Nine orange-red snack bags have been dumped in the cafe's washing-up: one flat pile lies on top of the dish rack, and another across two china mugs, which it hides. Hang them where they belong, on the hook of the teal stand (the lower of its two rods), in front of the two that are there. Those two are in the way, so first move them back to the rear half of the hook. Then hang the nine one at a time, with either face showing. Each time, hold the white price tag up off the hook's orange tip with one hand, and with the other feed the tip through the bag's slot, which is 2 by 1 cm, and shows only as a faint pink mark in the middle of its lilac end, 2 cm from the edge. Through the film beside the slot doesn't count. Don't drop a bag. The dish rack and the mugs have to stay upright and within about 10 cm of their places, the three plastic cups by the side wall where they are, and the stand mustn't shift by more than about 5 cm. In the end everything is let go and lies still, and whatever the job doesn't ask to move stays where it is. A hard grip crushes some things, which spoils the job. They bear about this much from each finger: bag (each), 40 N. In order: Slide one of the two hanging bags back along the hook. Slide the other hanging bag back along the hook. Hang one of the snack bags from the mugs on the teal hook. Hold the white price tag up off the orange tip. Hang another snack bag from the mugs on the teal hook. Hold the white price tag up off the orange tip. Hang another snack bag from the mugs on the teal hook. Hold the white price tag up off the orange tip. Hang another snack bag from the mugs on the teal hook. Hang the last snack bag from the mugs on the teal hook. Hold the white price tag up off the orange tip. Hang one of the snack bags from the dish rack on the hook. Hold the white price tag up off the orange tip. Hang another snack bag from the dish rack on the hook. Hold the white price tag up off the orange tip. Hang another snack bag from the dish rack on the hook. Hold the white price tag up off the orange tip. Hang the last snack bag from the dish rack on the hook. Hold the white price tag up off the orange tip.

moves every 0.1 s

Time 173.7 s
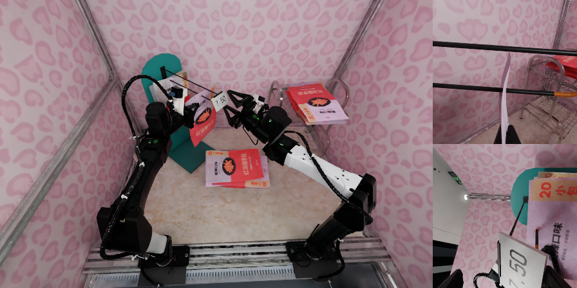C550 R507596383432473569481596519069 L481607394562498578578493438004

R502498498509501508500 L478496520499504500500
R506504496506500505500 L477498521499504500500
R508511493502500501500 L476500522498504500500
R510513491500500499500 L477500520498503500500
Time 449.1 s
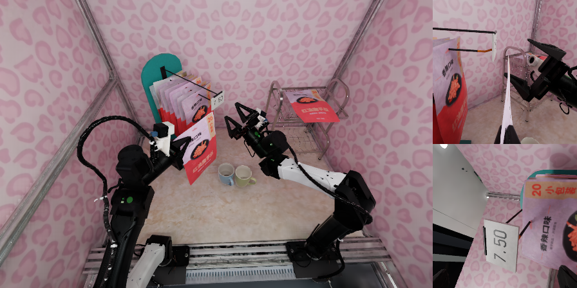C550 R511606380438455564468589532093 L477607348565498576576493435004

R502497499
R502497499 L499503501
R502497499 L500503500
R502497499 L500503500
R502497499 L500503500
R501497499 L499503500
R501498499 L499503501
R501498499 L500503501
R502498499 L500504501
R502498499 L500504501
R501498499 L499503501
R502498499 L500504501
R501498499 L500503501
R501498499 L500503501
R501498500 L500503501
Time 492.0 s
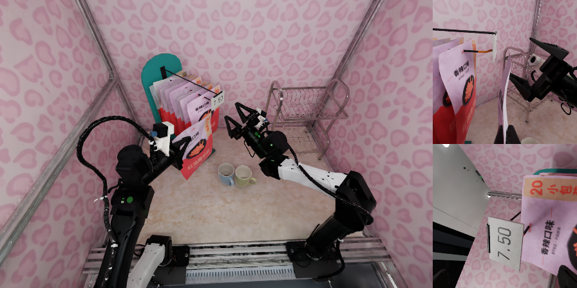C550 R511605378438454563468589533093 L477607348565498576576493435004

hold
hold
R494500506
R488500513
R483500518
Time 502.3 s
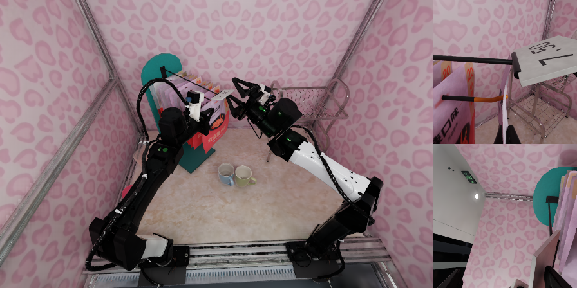C550 R509582379434467567476594524069 L496605381563499578577493437004

L491504507
L493505507
L494506508
L496506507
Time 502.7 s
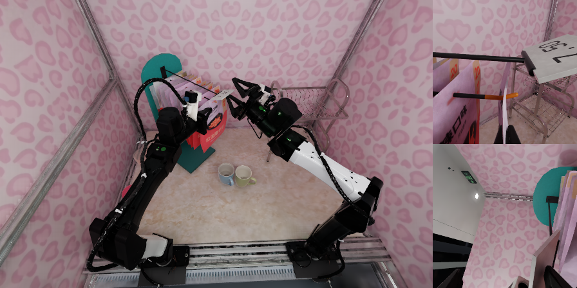C550 R509582379434467567476594524069 L494605383562499578578493438004

L495506508500500500500
L495505508500502500500
L496505507500504499500
L498504505500504499500
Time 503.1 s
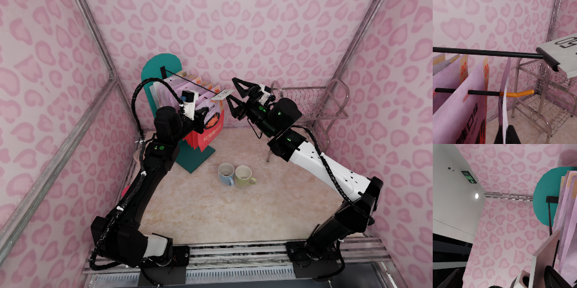C550 R509582379434467567476594524069 L491606385562499578578493438004

L502503502500503499500
L504502500
L503502501
L503503501
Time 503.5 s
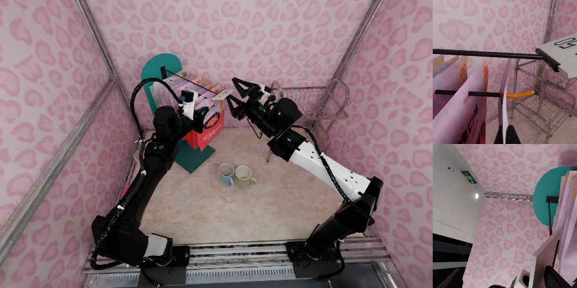C550 R509582379434467567476594524069 L491606385564498577577494436004

L502503502
L502503502
L502503502
L501503501
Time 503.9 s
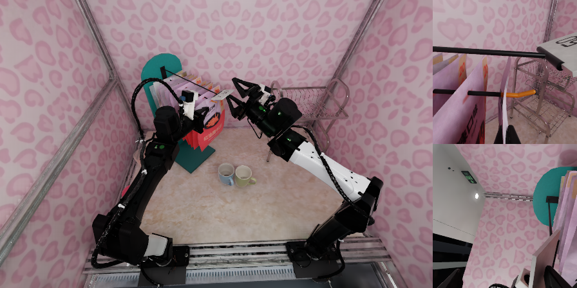C550 R509582379434467567476594524069 L492607385564498577576493436004

hold
hold
hold
hold
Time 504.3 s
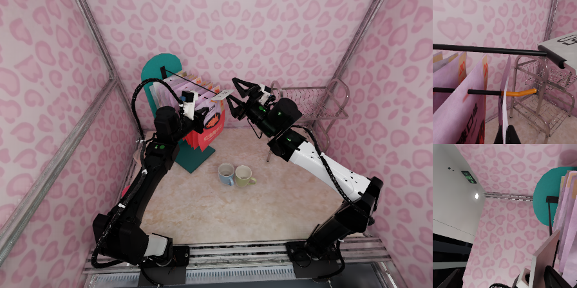C550 R509582379434467567476594524069 L492607386564498577576492436004

R500513500 L495499504
R501527500 L490499508
R497535503502500502500 L485499512
R496525502506500505500 L482499515
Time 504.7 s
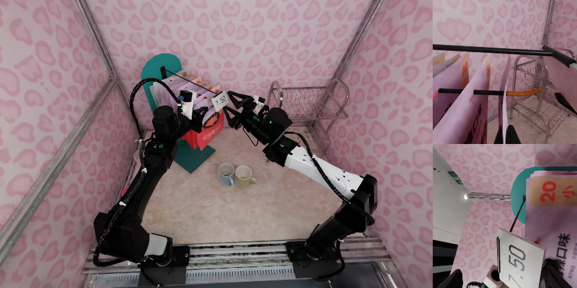C550 R507597382432474569481596518069 L490607387566497575575493434004

R504509494507500506500 L486499512499499501514
R509508489505500504500 L491499508499499501511
R517505482502500502500 L487501492498499501505
R524494476502500502500 L480509480495499501500
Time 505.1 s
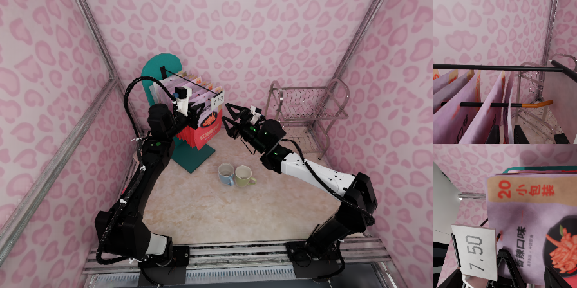C550 R506610381432477569483597516069 L486603388565492576576496435014

R529478472505500503500 L476514473492499501500
R531473470505500504500 L475516466492500502500
R530480473503500502500 L476520466490501502500
R526490477 L478529471487501502500
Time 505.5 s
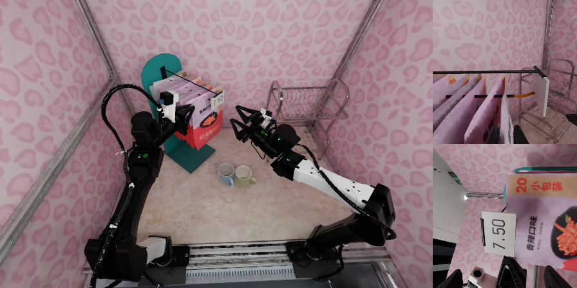C550 R515606374433474569481596518069 L477598376564487576577501436014

R524495478499500499525 L479533472485501501500
R522498479499499498525 L482534474484502501500
R520498480499499498514 L484534476484502500500
R517496483 L488533482484502500500
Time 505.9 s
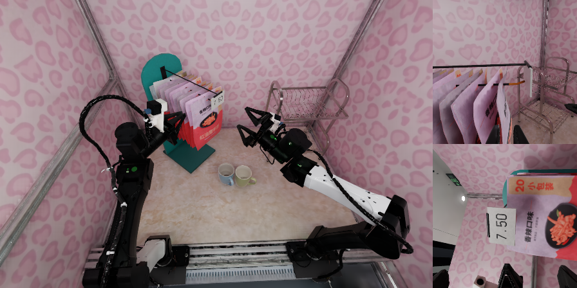C550 R521606369433476570483597517093 L471597365564487576577503436014

R511496487 L491534486483502500540
R506496491 L493534490483501499540
R504496494 L494535493483501499540
R503494494 L495534495483501498540
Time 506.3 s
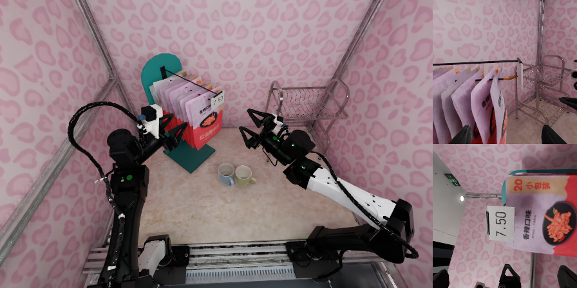C550 R522607368433477570484597516093 L469598360565487575576504435072

R504493494 L494533497483500498532
R503493494 L494533498483500498512
R503494495 L494533498483500498500
R501497498 L495532498483500498500
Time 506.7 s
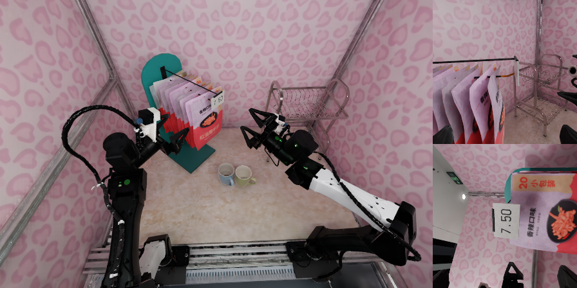C550 R523605366432476569483597517093 L468598356565488575575504435093

L495531501483500498500
L496531504483500497500
L497531506484499497500
L497531507484499497500
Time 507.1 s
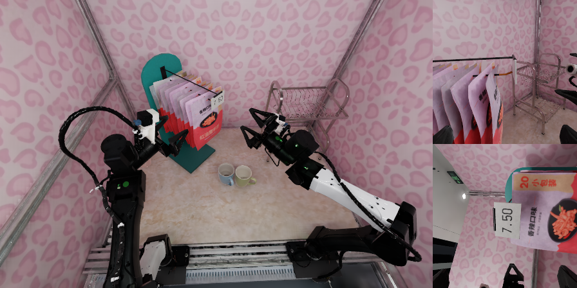C550 R523605366432476569483597517093 L468598355566488574575503434093

L497531507484499497500
L497530508484499497500
L497528507485499497500
L497523506487499498500
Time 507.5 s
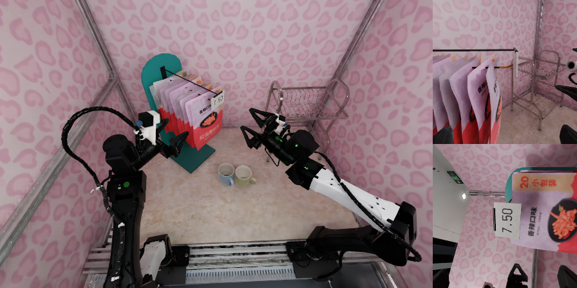C550 R523605366432476569483597517093 L467602356566492575575498434093

L497518505490499498500
L498513504493499499500
L499509502495500499500
L499505501
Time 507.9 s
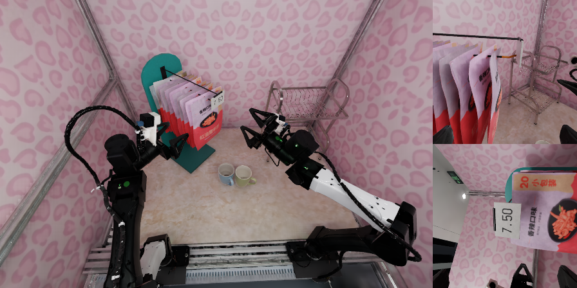C550 R523605366432476569483597517093 L467605357565497576575493435093

L500502501
hold
hold
hold
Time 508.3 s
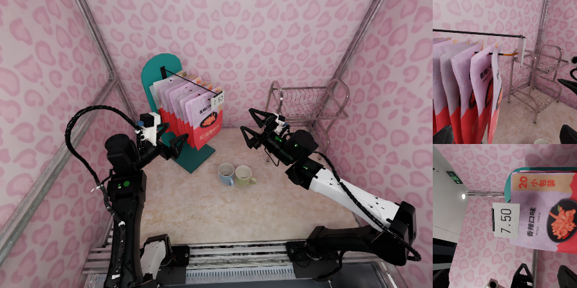C550 R523605366432476569483597517093 L467606357565498576576492435093

L501498499
L501498499
L501498499
hold
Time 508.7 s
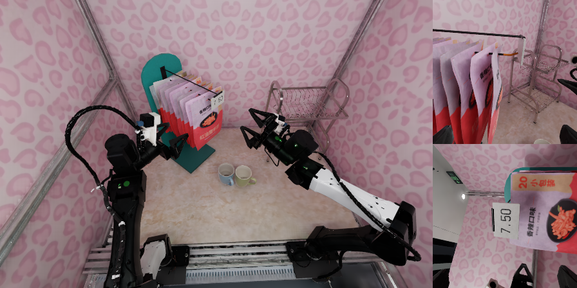C550 R523605367432476569483597517093 L467606357565498576576492435093

hold
hold
hold
hold
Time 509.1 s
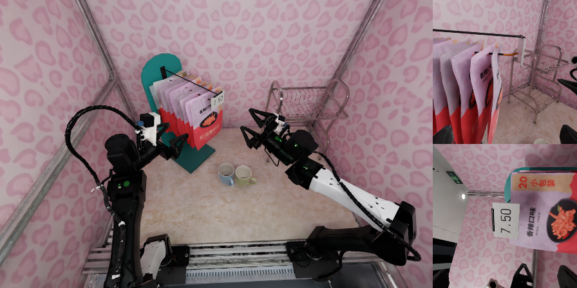C550 R523605367432476569483597517093 L467606357565498576576492435093

hold
hold
hold
hold
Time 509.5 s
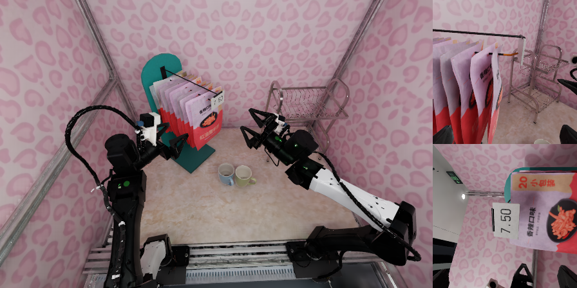C550 R523605367432476569483597517093 L467606357565498576576492435093

done
